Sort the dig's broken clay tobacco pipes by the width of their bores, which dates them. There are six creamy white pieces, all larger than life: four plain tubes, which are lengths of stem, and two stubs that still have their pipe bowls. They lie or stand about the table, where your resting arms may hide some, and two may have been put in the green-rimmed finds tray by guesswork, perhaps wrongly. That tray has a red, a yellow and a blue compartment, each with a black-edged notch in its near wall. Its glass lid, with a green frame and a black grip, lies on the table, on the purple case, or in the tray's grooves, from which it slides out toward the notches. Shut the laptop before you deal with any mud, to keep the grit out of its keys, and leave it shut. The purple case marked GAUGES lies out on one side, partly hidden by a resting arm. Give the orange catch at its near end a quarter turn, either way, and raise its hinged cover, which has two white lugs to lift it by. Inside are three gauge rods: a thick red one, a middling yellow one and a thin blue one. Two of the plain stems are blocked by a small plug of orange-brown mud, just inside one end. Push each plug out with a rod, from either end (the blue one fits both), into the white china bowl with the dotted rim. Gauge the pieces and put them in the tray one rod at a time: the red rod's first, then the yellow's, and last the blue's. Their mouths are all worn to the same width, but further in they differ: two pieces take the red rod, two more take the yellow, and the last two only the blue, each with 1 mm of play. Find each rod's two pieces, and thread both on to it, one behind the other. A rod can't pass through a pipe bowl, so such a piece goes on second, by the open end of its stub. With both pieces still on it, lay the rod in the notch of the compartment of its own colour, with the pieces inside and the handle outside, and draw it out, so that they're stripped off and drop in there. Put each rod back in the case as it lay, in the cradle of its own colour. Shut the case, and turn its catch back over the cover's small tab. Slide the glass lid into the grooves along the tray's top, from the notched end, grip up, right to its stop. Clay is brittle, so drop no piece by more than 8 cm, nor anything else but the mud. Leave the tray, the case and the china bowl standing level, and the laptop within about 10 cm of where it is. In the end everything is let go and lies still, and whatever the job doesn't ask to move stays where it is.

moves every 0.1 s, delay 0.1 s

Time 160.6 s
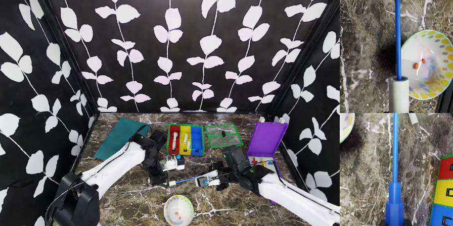C545 R532680324436572528482451585014 L494677314539589476524465410016

L521500507
L521500507
L521501507
L521501507
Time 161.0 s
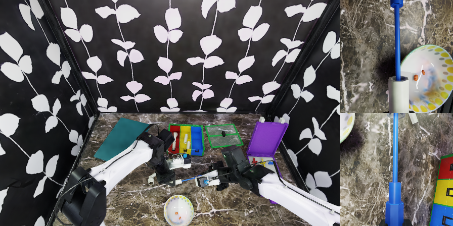C545 R532680324436572528482451585014 L501677316539589476524465409016

L522501507
L522501506
L522501506501500499500
L515500505
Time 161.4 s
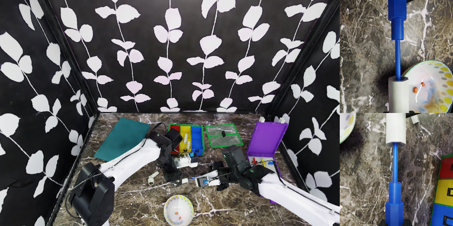C545 R532680324437572528481451585014 L508678317538589475524465410016

L509500503
L504500502
L502500501
L502500501
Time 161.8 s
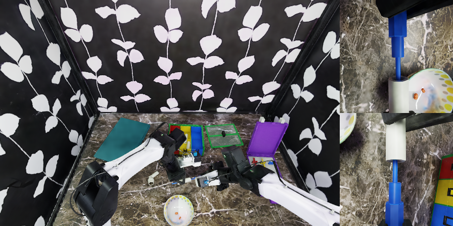C545 R532680324437572528481451585014 L510678318538589476524465409016

L502500501
L502500501
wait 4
L501500501500500499520
L501500501500500499520
L500500500499500500513
L499500498
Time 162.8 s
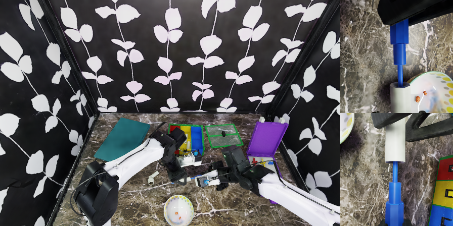C545 R531680324436571528482450585014 L511678319539589477524466409035

R501502499 L498499497
R501502499 L498499497
R502502500 L498499498
R502502500 L498499498
R501502499 L492489498499501501500
R501502499 L486479499498502501500
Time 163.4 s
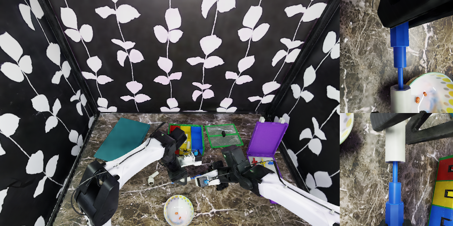C545 R531680324436571528482450585014 L511678319539589476524465409036

R501502499 L481470504500501502500
R501502500 L477467509501499503500
R501502500 L464485516505492508500
L452503521509486513500
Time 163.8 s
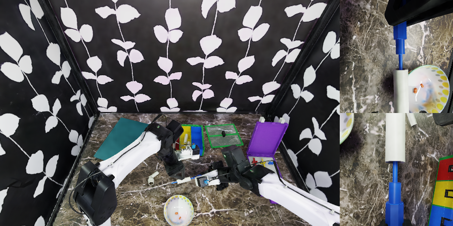C545 R531680324436571528482450585014 L508669322540589478525466409036

L437526525512479518500
L431537528516475521500
L434540530518475520500
L439539532519476519500
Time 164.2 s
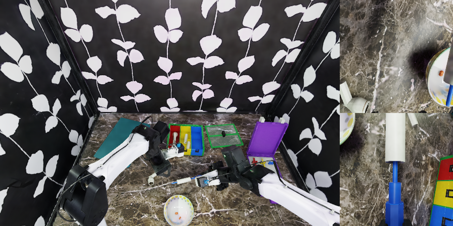C545 R532680324436572528482451585014 L490677327528595489546477414036

L452530527516481514500
L463523522513485511500
L478510517511491506500
L487502512509495504500
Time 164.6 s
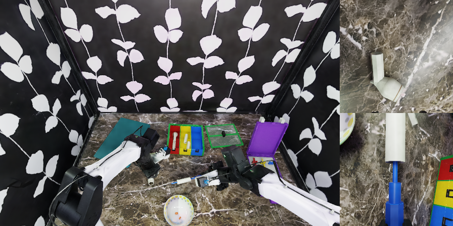C545 R532680324436572528482451585014 L477689331515599501563491423036

L492497508507497502500
L493496505506498502500
L492497503505498502500
L492497503504498502500
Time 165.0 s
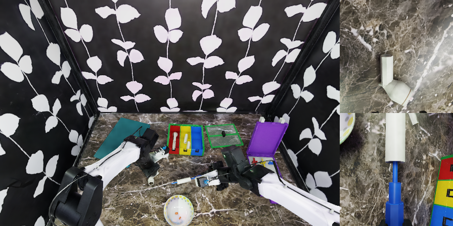C545 R532680324436572528482451585014 L476689333514599505564495424036

L493498502503498502500
L496499502
L498501500
hold
